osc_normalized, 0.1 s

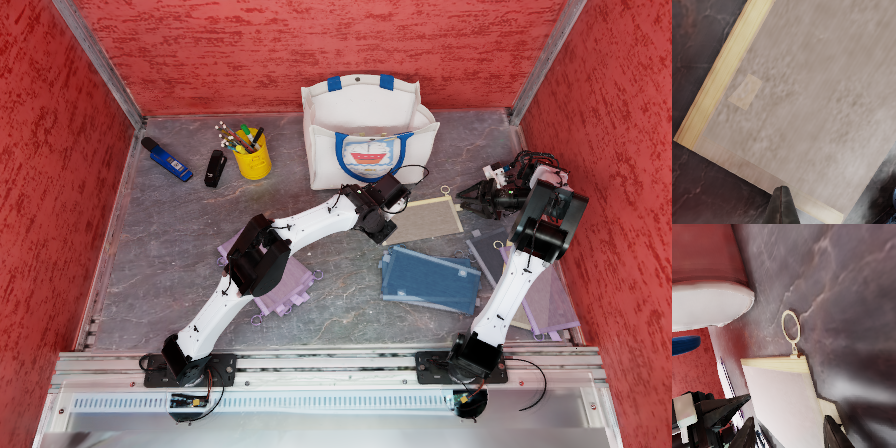R 421 -367 37, 28 81 -52, -18 -49 -86, 40. L 347 -141 18, 23 -27 -93, -76 -65 0, 0. Camera -142 -30 982, 47 0 -88, -1 -100 -1

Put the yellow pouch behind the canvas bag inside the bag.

[0.000, 0.000, 0.000, 0.000, 0.000, 0.000, 0.16, -0.001, 0.002, 0.003, 0.000, 0.000, 0.000, 1.00]
